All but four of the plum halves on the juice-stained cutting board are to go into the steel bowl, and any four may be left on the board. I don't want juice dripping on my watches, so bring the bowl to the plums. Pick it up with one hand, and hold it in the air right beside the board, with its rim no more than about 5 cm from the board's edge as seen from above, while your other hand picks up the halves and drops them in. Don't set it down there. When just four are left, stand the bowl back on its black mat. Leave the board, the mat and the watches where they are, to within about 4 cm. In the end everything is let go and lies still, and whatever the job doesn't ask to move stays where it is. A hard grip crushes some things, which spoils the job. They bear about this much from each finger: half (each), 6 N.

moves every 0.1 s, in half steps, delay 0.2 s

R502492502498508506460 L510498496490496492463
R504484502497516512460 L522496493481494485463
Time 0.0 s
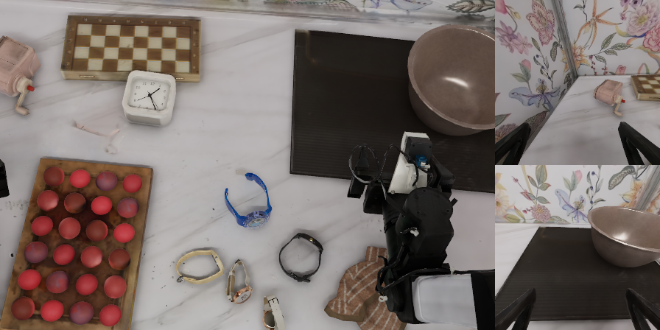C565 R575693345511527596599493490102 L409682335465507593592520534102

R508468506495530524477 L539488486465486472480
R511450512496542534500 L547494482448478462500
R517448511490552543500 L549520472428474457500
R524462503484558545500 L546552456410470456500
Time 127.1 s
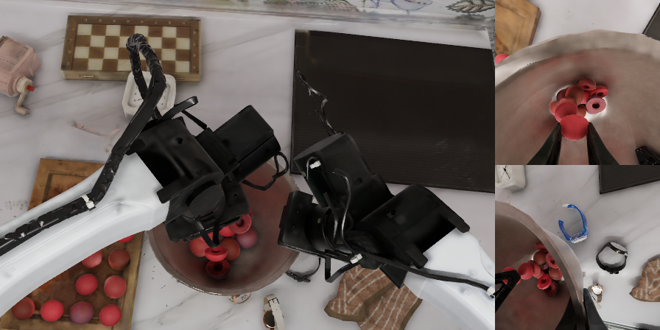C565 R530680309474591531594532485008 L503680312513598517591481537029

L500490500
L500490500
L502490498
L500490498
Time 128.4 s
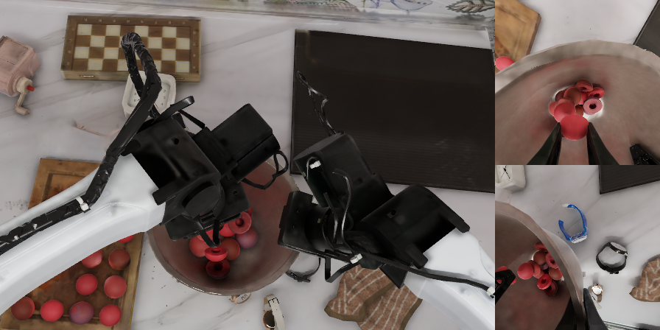C565 R530680309474591531594532485008 L503679312514597520590479538029

hold
hold
hold
L484476491494500506500
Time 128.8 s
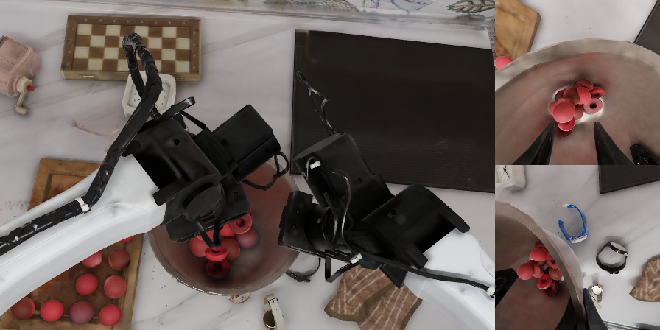C565 R530680309474591531594532485008 L503679312514597520590479538046

L469450479491500512500
L429426475488498511500
L393422473484494509500
L350454469480490509500
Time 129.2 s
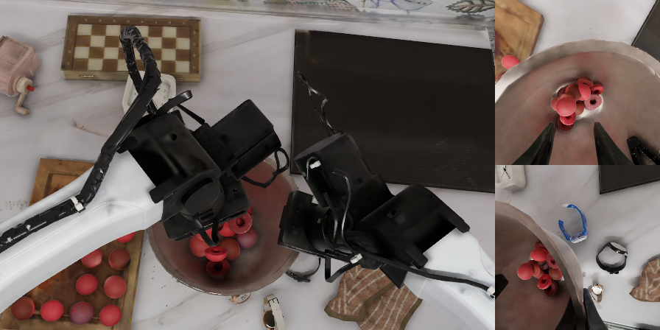C565 R530680309474591531594532485008 L502676312513597519590480538046

L329474472478486507500
L341530475480486505500
L365568488482486503500
L408622492482484503500
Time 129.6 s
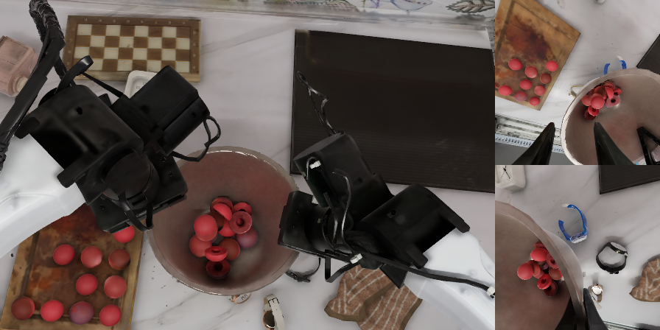C565 R530680309474591531594532485008 L483665310510598517588483545046

L442650503482482501500
L477646513490486496500
L497628524498490494500
L501596514496494496500
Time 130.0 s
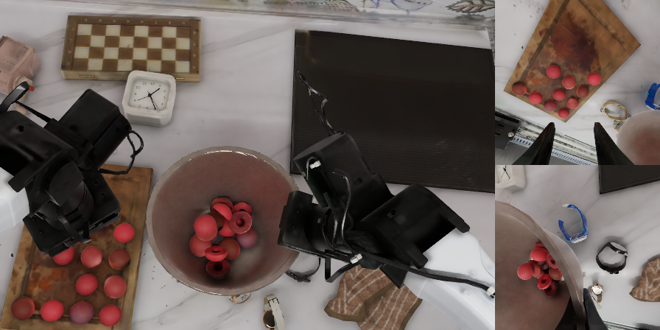C565 R530680309474591531594532485008 L461684306501600504581496558046

L496574496490496500500
L496544492490498500500
L498526494492498498500
L500518498492498498500
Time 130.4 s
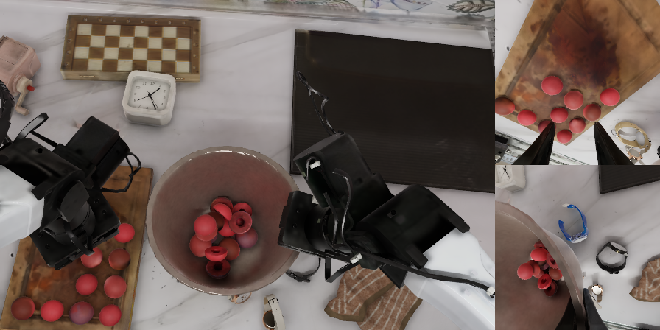C565 R530680309474591531594532485008 L459698306500600502580499560046

L498516496492498498500
L498516494492498498500
L498516494492498498500
L498514492492498500500
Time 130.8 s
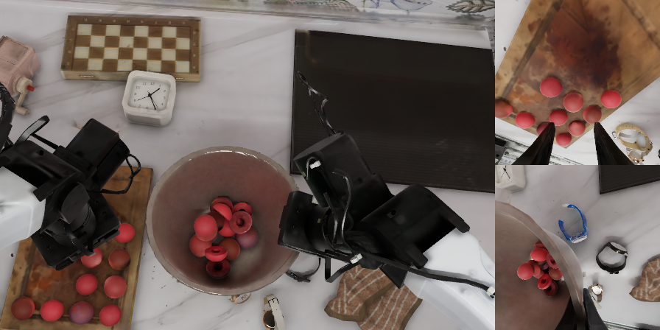C565 R530680309474591531594532485008 L459699306501600502580498560046

L498508494494500500500
L500504496
hold
hold
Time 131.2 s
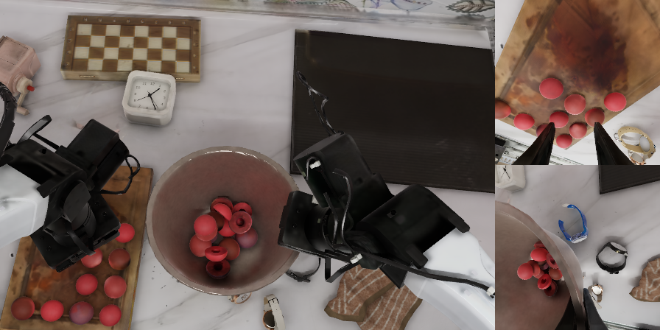C565 R530680309474591531594532485008 L459701306501600499579500561046

hold
L504524508504500498500
L509548518508500496500
L507556514506500498500
L504550510504500498500
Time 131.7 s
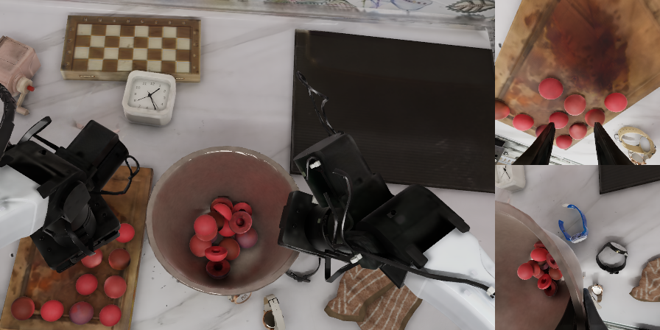C565 R530680309474591531594532485008 L459703305501600499579499561046

L504526508504500498500
L502512504502500500500
L502504506502500500481
L502502506502500500481
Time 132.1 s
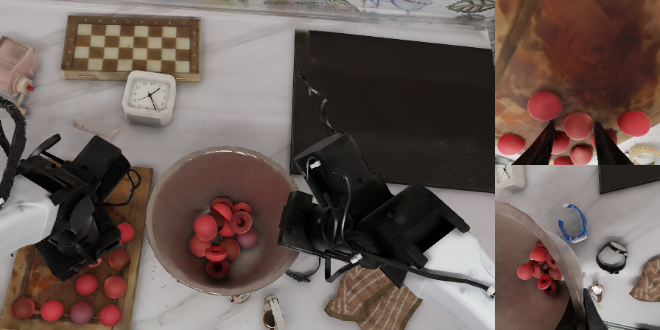C565 R530680309474591531594532485008 L458711305501600498579501561046

L502500506502500500489
L502500506
L502500506
L502500506
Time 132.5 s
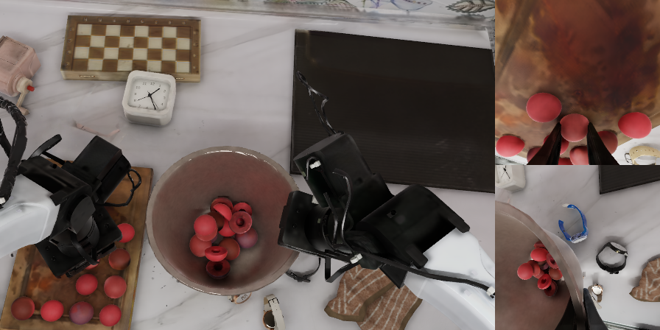C565 R530680309474591531594532485008 L458711305501600498579501561029

L496478494496500502500
L489458482492500506500
L489414478492502506500
L493376480494504504500
L503334486504510500500
L513312483510518498500
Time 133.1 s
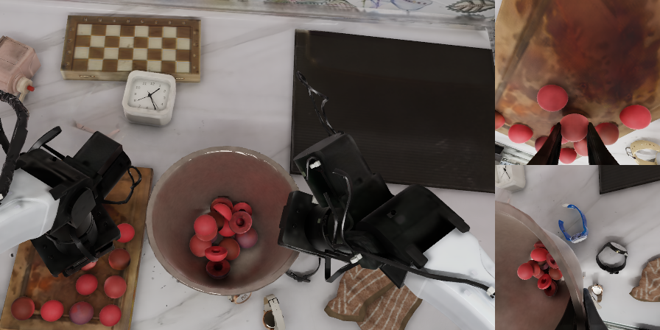C565 R530680309474591531594532485008 L458706304499600494579504561029

L537314484516520495500
L559326485518520495500
L606372495522518493500
L641412509526514491500
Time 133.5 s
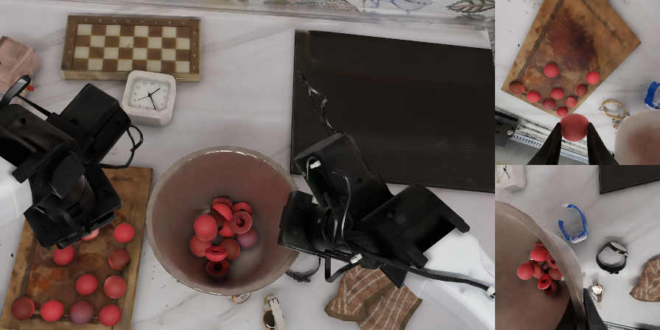C565 R530680309474591531594532485008 L464678307505600504583493555029

L667472514524514493500
L679504520524514491500
L641538523523508487500
L607556527521502483500
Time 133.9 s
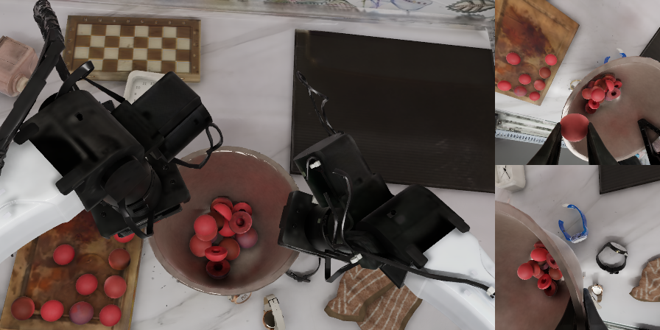C565 R530680309474591531594532485008 L488666307512598514589483542029

L547556516514498491500
L508552506504496502500
L502530502
L504510502
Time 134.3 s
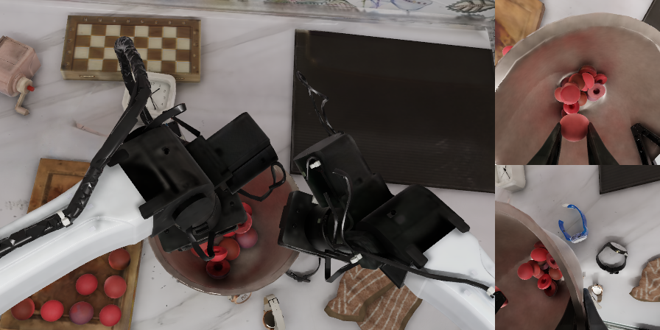C565 R530680309474591531594532485008 L502676307515597517591480537029

L508498504506498498500
L508496504506500498500
L506496504506500500500
L504498502
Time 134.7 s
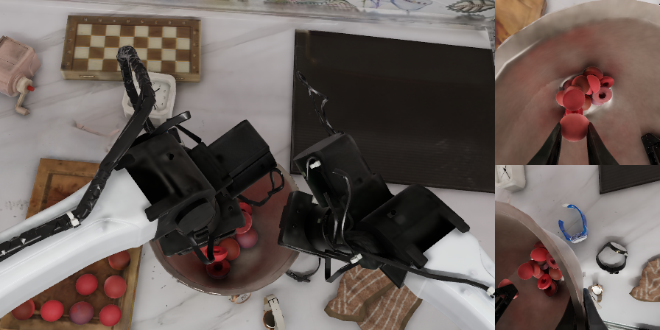C565 R530680309474591531594532485008 L501679307514598517591481538029

L502498502
hold
hold
hold
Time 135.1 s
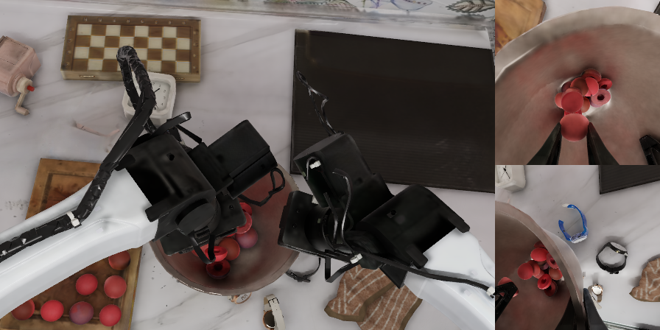C565 R530680309474591531594532485008 L502679308513597519590480538029

hold
hold
hold
L500498500500500498518
L500498500500500498518
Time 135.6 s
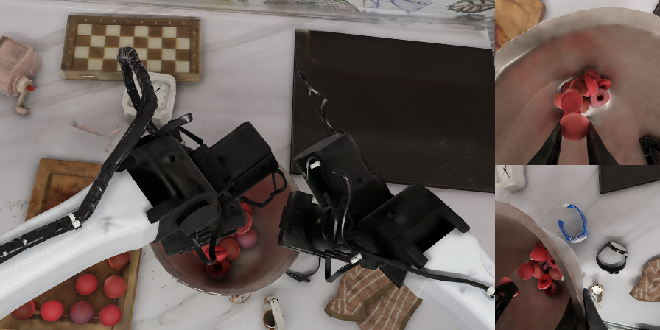C565 R530680309474591531594532485008 L502679308513597519590480538029

L500496500500500498511
L500496500
L500496500
L500496500
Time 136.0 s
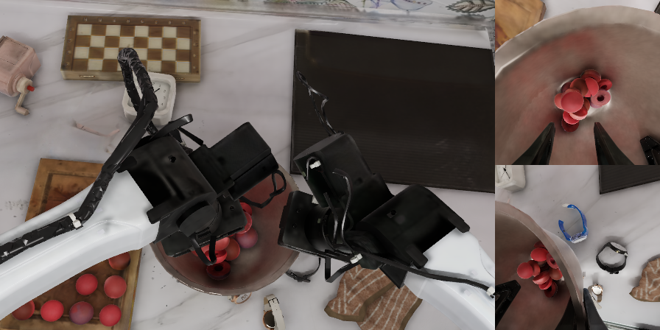C565 R530680309474591531594532485008 L502679308513597519591480538046

L486472491496500504500
L473450481492502508500
L439422481490504508500
L409410482488506507500
L369434488486506507500
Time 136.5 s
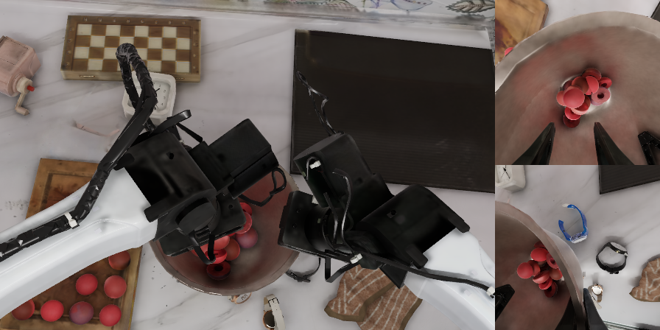C565 R530680309474591531594532485008 L501678307512597519591481538046

L350456495486504505500
L346496493484506507500
L349530489482508509500
L374568498484506509500
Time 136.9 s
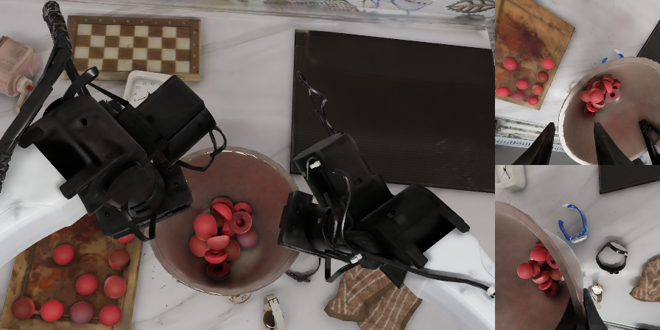C565 R530680309474591531594532485008 L482665308511598517590483540046

L394590511490506504500
L414614508490504504500
L426626507488504505500
L451616514494502500500
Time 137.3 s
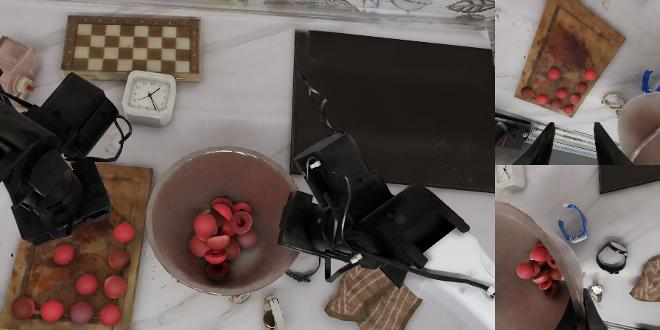C565 R530680309474591531594532485008 L459677307504600507589493545046

L473602529504502496500
L489576519502502496500
L492562498492502500500
L496536494492502500500
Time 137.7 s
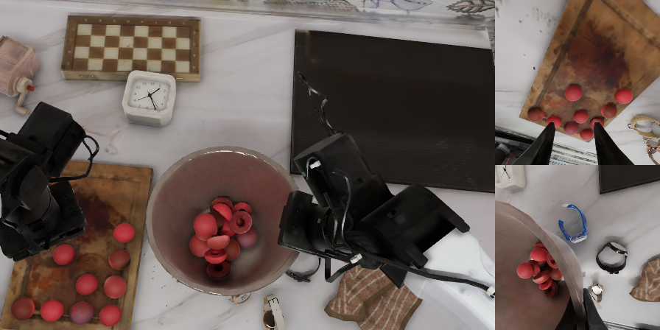C565 R530680309474591531594532485008 L449695306501600502588498547046

L498522496492500500500
L498512498
L498510498
L498510498
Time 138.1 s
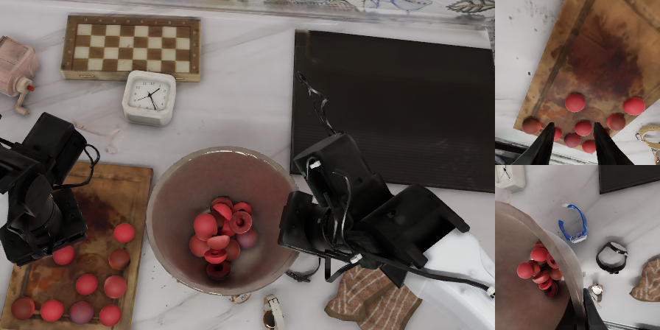C565 R530680309474591531594532485008 L449700306501600501589499546046

L498510498
L498508498
hold
hold
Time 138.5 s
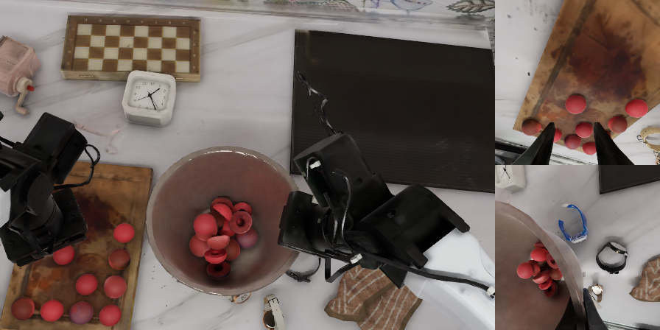C565 R530680309474591531594532485008 L448701306500600499588500547046

hold
hold
L506522510506500498500
L511544522510500496500
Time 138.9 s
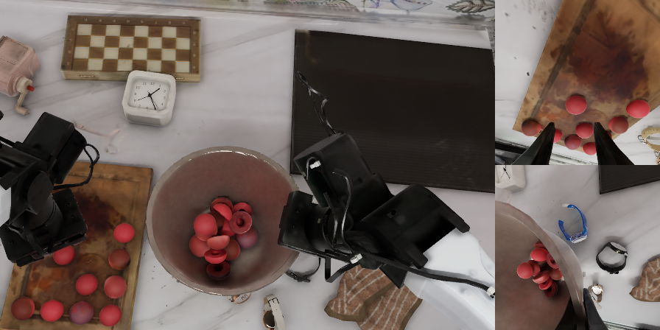C565 R530680309474591531594532485008 L448702306501600498589500547046

L507556514506500498500
L502554502502500500500
L500534498500500500500
L500518494500500500500
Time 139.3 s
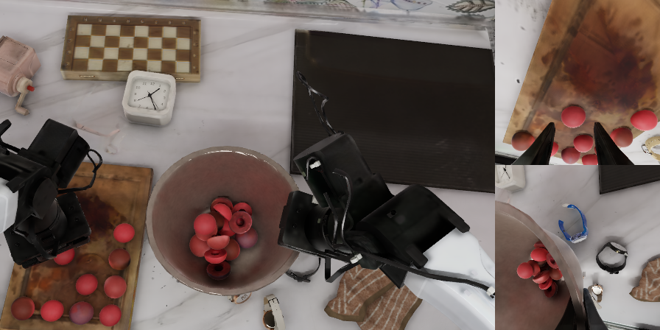C565 R530680309474591531594532485008 L449706307501600499589499546046

L500510496500500500480
L500508496500500500480
L500506496500500500488
L500506496
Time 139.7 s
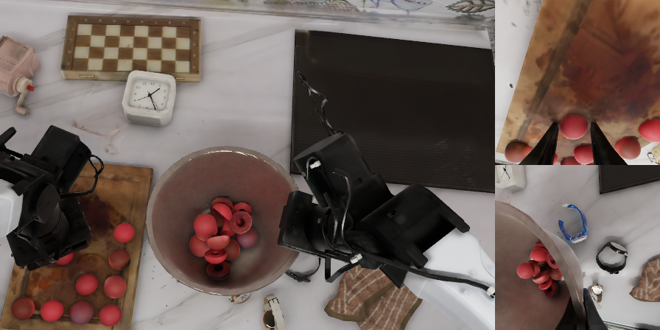C565 R530680309474591531594532485008 L449710306501600499589499546033

L500506496
L500506496
L495486484494500502500
L491468472488500505500
L493428470488500505500
L497388470490498504500
L523348487502498500500
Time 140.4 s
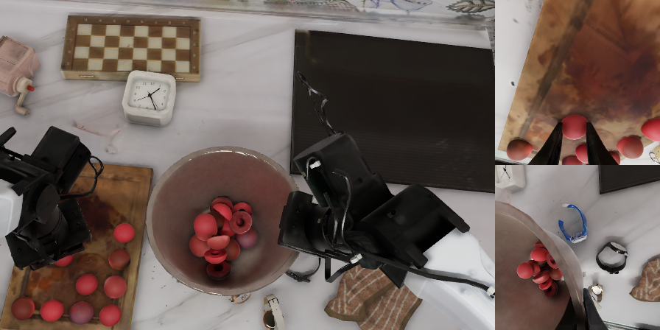C565 R530680309474591531594532485008 L448710306501600498589500546028

L543332488510498496500
L561334485510498496500
L567342481510498496500
L590364488512494493500
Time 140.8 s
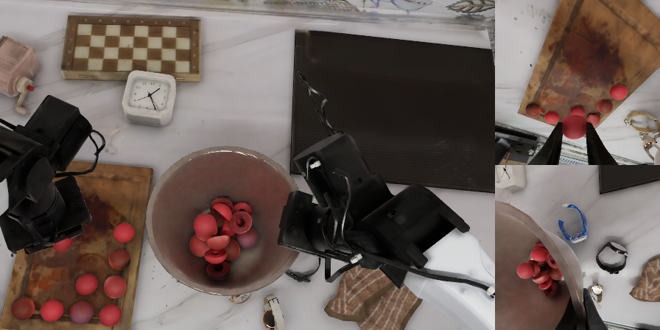C565 R530680309474591531594532485008 L451692307502600499589499546028

L610386495516492493500
L636430504516492491500
L651462513518492491500
L657492515520494491500
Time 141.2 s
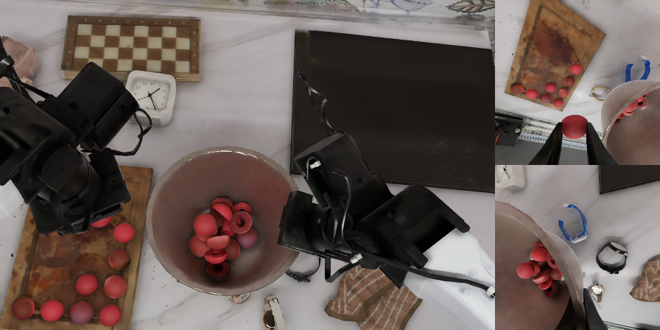C565 R530680309474591531594532485008 L471667307510599511590486542028

L661506521523494487500
L627532524521496485500
L593552528519496485500
L539554516512496493500
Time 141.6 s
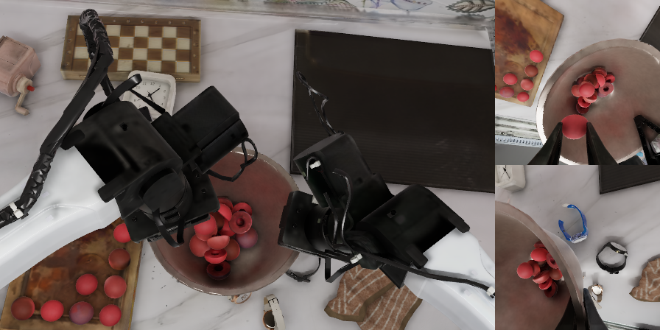C565 R530680309474591531594532485008 L496668306513598515591482537028

L504552506504496504500
L500528502504496504500
L502508506506496502500
L506496508508498500500
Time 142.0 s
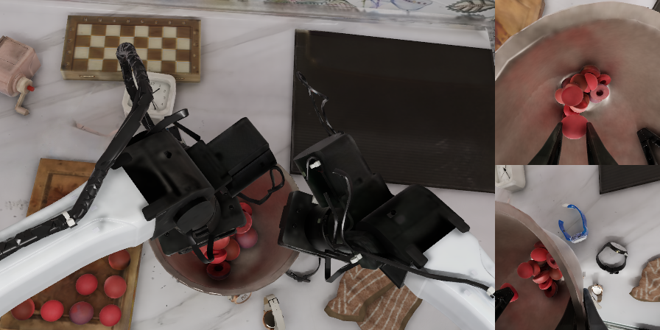C565 R530680309474591531594532485008 L502678307515597517591480537028

L504494508506498500500
L504496506506498500500
L502496506506498500500
L502496506
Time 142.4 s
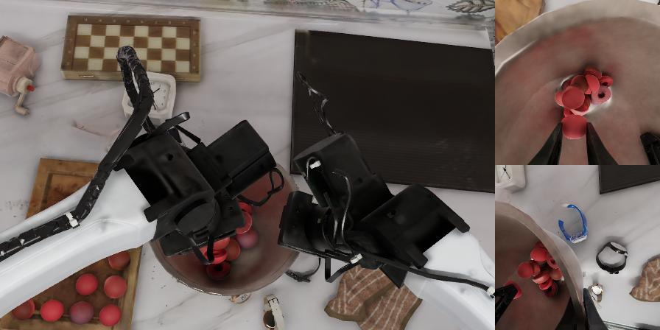C565 R530680309474591531594532485008 L502679307514597517591480537028

L502498502
L502498500
hold
hold
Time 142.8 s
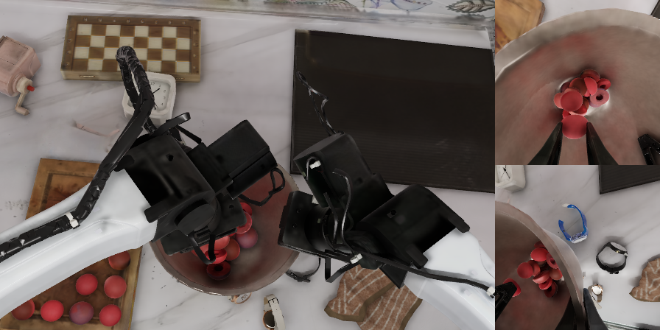C565 R530680309474591531594532485008 L502679308514597519590479538028

hold
hold
L498498500500500500517
L498498500500500500517
L500498500500500500511
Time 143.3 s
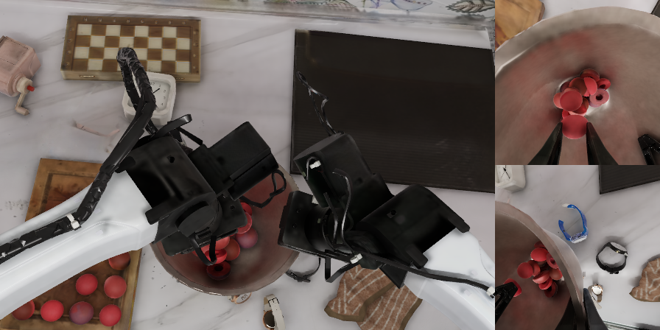C565 R530680309474591531594532485008 L502679308514597520590479538028

hold
hold
hold
L484472491496500506500
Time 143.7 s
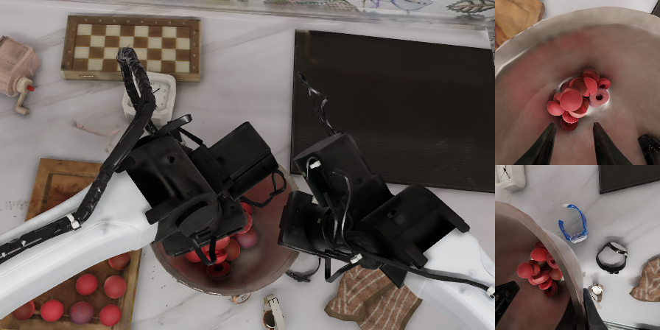C565 R530680309474591531594532485008 L502679308514597520590479538044

L467446480490500510500
L428424469488496511500
L394418459484492509500
L354446451480488507500
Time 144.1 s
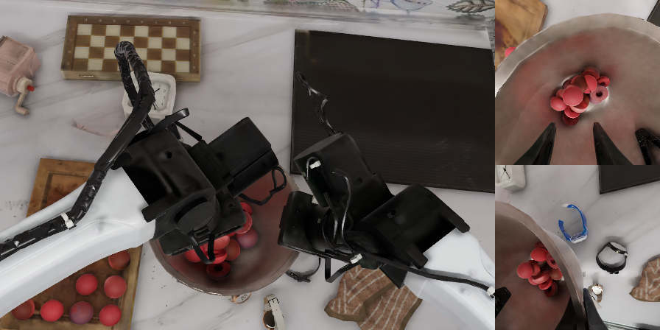C565 R530680309474591531594532485008 L501675307513597519591481538044

L331466450480484505500
L342524455482484503500
L370566466484486501500
L409616476482484501500
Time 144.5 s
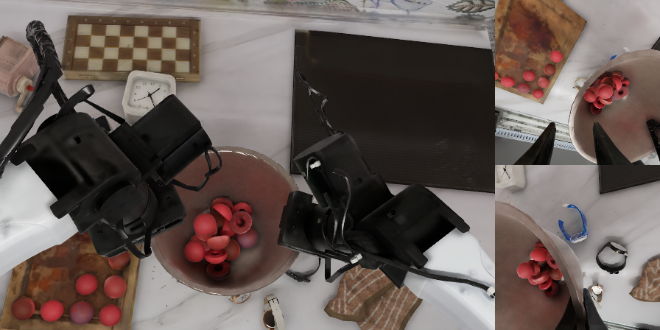C565 R530680309474591531594532485008 L480667302509599515587485547044

L439642487484482501500
L474636503492488496500
L495620518500490490500
L503582514500494492500
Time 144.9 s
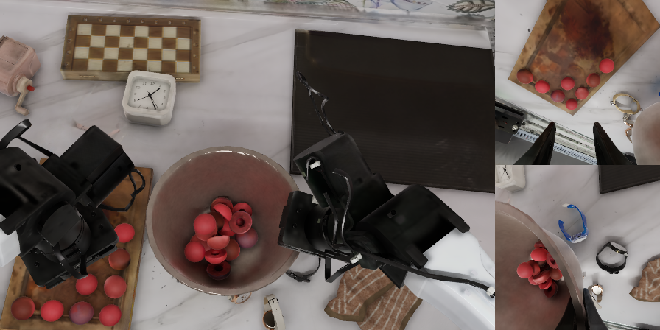C565 R530680309474591531594532485008 L460686296500600503581498558044

L496564496492498496500
L498536492492500498500
L500518492494500498500
L502508498
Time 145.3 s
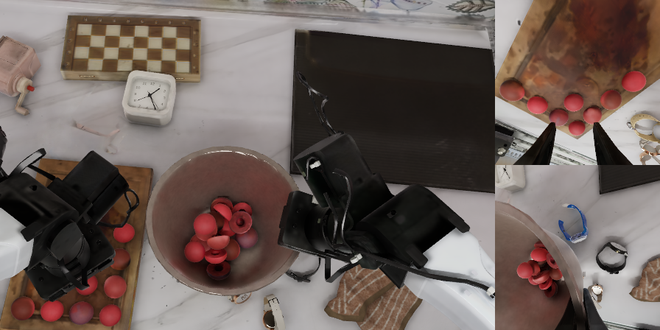C565 R530680309474591531594532485008 L458700296500600501579500561044

L502506496
L500506494494500498500
L500506494494500498500
L500506494494500498500
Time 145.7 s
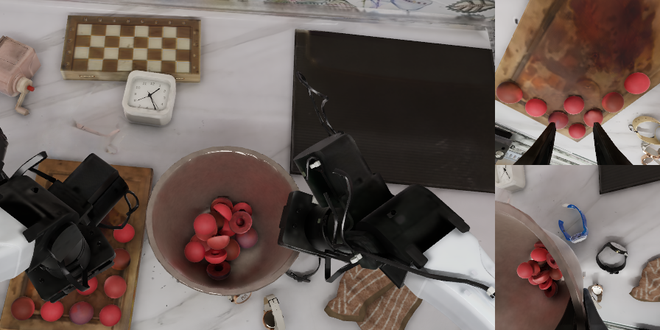C565 R530680309474591531594532485008 L458701296500600501579499561044

L498504494
L498502496
hold
hold
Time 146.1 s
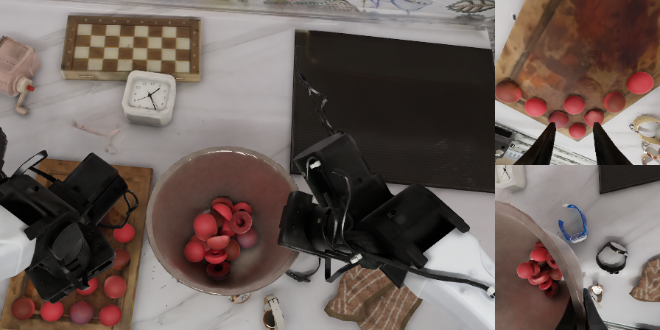C565 R530680309474591531594532485008 L458701295501600499579499561044

hold
hold
L504522508504500498500
L511546518508500496500
L509554512506500496500
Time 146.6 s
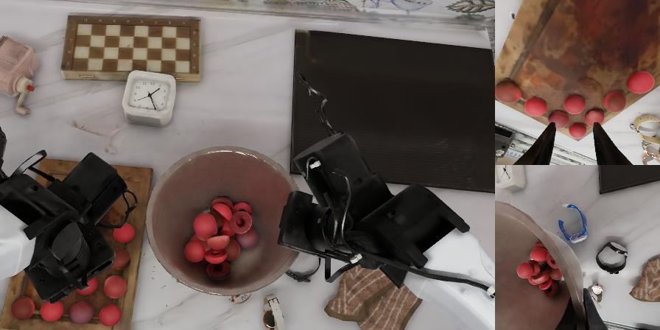C565 R530680309474591531594532485008 L458702295501600499579499561044

L506548510504500498500
L506526508
L504512506504500498500
L504504506504500498482
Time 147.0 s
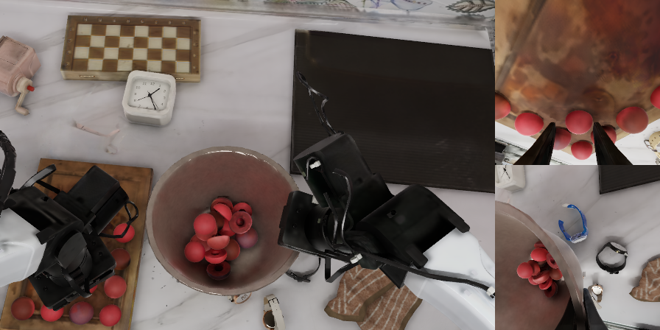C565 R530680309474591531594532485008 L457710294500600497579501561044

L504500508504500498482
L504500508502500500489
L504500506
L504500506
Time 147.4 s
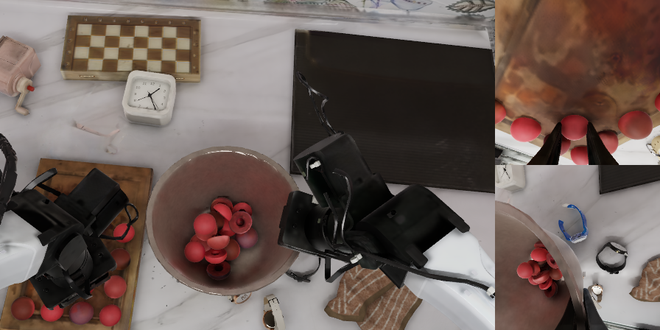C565 R530680309474591531594532485008 L457711294501600498579501561029

L504500506
L498478496498500502500
L489458484492500506500
L489414480492500506500
L491376480494500506500
L507338488504502500500
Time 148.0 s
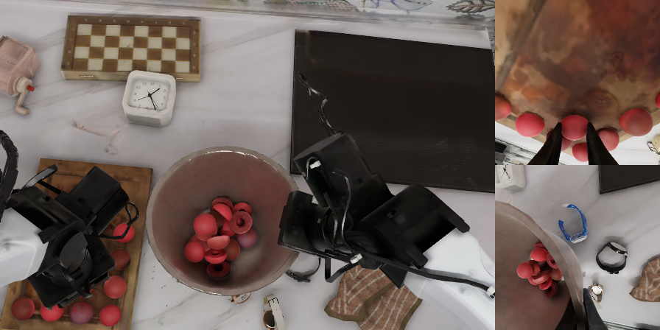C565 R530680309474591531594532485008 L457709294499600495579504561028

L518318489510506498500
L542322496514506497500
L562332503516504497500
L605376521520502493500
